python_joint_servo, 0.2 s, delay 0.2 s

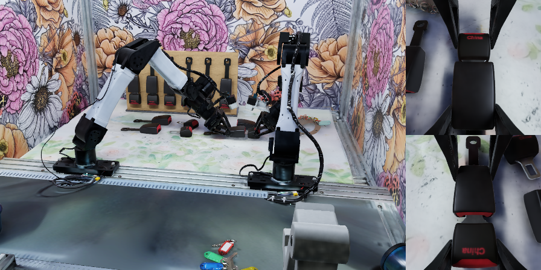R joints -2 117 73 -49 -42 -96, 346 -213 32, -2 67 -75, 100 3 0, 50. L joints -40 129 83 -7 34 36, 343 -107 30, 3 -75 -66, -100 -3 0, 47. Camera -1079 -254 595, 91 16 -38, 17 -99 0
right.servo_j([-0.041, 2.044, 1.267, -0.849, -0.739, -1.683])
right.gripper.move(0.050)
left.servo_j([-0.692, 2.244, 1.444, -0.118, 0.599, 0.624])
left.gripper.move(0.047)

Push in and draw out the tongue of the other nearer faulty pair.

right.servo_j([-0.074, 2.055, 1.285, -0.869, -0.691, -1.714])
right.gripper.move(0.009)
left.servo_j([-0.676, 2.250, 1.434, -0.146, 0.573, 0.621])
left.gripper.move(0.002)
